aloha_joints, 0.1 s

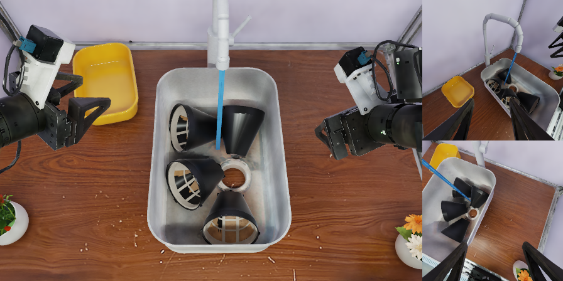R joints 11 78 98 -74 -7 -11, 305 -221 329, 51 24 -83, 42 -91 -1, 90. L joints -5 69 92 -55 32 18, 307 190 412, 67 -58 -47, -65 -76 1, 59. Camera 5 9 853, 45 -1 -89, 0 -100 1
[-0.083, 1.203, 1.602, -0.964, 0.553, 0.316, 0.63, 0.191, 1.365, 1.704, -1.298, -0.130, -0.195, 0.96]

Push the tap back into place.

[-0.078, 1.192, 1.585, -0.978, 0.539, 0.316, 0.64, 0.191, 1.365, 1.704, -1.298, -0.130, -0.195, 0.96]
